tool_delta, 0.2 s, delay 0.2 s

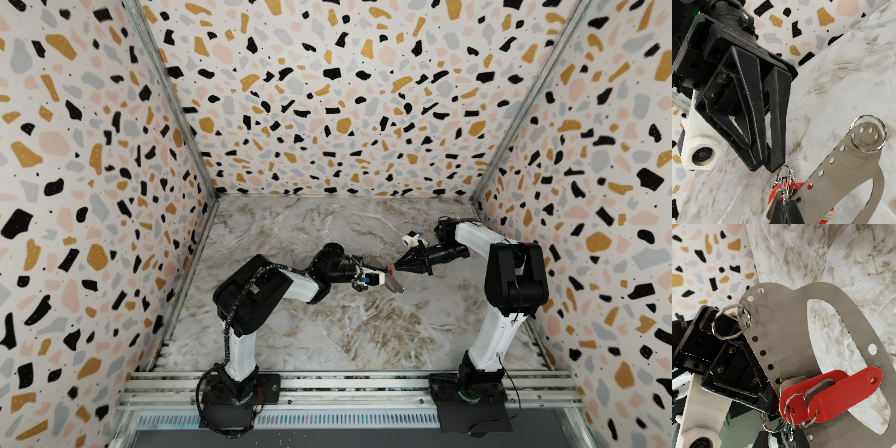R 210 723 448, -93 35 -15, 37 91 -16, 13. L 160 730 432, 97 17 16, 1 64 -76, 2. Camera 874, 2 76 64, 100 -3 0

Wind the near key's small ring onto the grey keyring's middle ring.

R501500499500500499501 L500500500500500500498
